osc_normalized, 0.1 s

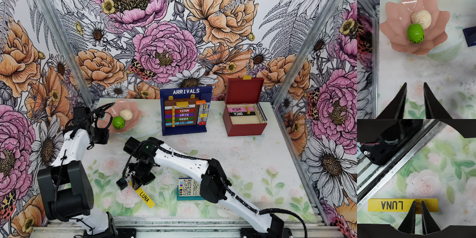R 185 219 66, -34 38 -86, 71 71 3, 11. L 384 382 143, 53 -5 -85, -11 -99 -1, 29. Camera -140 58 887, 65 -2 -76, -1 -100 2

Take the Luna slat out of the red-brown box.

[-0.004, -0.006, -0.012, -0.004, 0.005, -0.001, 1.00, 0.000, 0.000, 0.000, 0.000, 0.000, 0.000, 0.34]
